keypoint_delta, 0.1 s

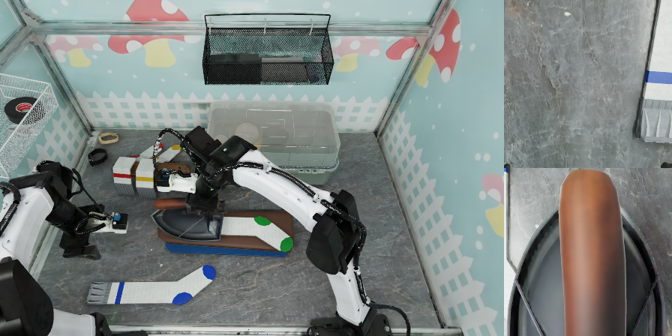R -141 671 394, -49 87 0, 1 1 100, 28. L -382 737 324, 17 99 1, 9 -1 -100, 84. Camera 871, 1 79 61, 100 -2 0

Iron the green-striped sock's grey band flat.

R521508502504502529504502473 L500500500500500500500500500
